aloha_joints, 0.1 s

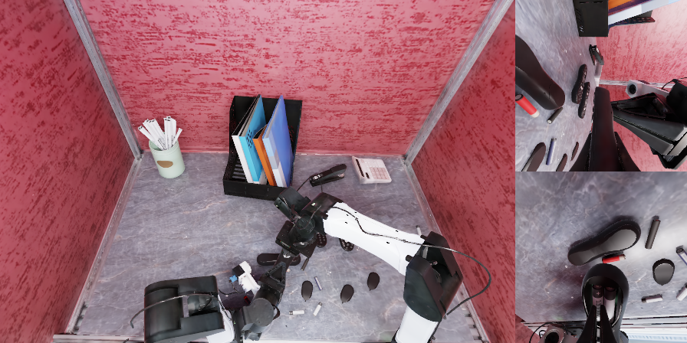R joints 44 104 85 -61 -11 75, 249 -20 122, -1 24 -97, -50 -84 -20, 2. L joints -76 103 18 74 -47 -99, 204 0 111, 87 -47 -13, 11 -5 99, 20. Camera -111 81 910, 65 -1 -76, -1 -100 1
[-1.324, 1.796, 0.316, 1.287, -0.817, -1.726, 0.21, 0.775, 1.820, 1.481, -1.058, -0.192, 1.309, 0.03]

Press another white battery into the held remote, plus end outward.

[-1.325, 1.793, 0.316, 1.268, -0.836, -1.730, 0.00, 0.782, 1.828, 1.473, -1.054, -0.196, 1.300, 0.02]
